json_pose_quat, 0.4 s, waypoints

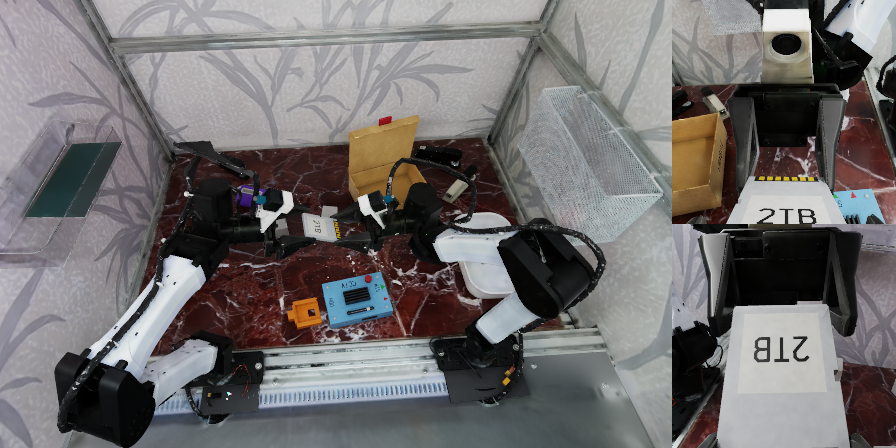R 217 13 244, -11 99 4, 99 11 10, 56. L 206 77 286, 15 -97 -21, -99 -13 -11, 71. Camera -199 32 872, 57 -2 -82, -6 -100 -2
{"right": {"position": [0.217, 0.013, 0.244], "rotation": [0.514, -0.436, -0.539, -0.505], "gripper": 0.056}, "left": {"position": [0.206, 0.077, 0.286], "rotation": [0.382, 0.560, -0.540, 0.499], "gripper": 0.071}}

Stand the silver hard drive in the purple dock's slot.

{"right": {"rotation": [0.513, -0.436, -0.539, -0.505], "gripper": 0.014}, "left": {"position": [0.209, 0.075, 0.283], "rotation": [0.377, 0.561, -0.538, 0.503]}}
